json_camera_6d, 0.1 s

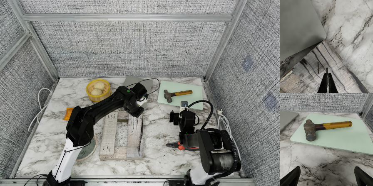R 244 117 943, 7 -42 90, 100 1 -7, 92. L -19 125 934, 17 49 86, 76 49 -43, 0. Camera 872, 0 -64 -77
{"right": {"position": [0.244, 0.117, 0.943], "rotation": [-0.018, -0.907, -0.422, 0.997, 0.014, -0.074], "gripper": 0.092}, "left": {"position": [-0.019, 0.125, 0.934], "rotation": [0.626, -0.727, 0.284, 0.760, 0.487, -0.430], "gripper": 0.000}}

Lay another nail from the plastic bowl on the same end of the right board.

{"right": {"position": [0.244, 0.116, 0.943], "rotation": [-0.018, -0.906, -0.422, 0.997, 0.015, -0.074], "gripper": 0.092}, "left": {"position": [-0.018, 0.129, 0.940], "rotation": [0.629, -0.723, 0.285, 0.760, 0.495, -0.420], "gripper": 0.000}}
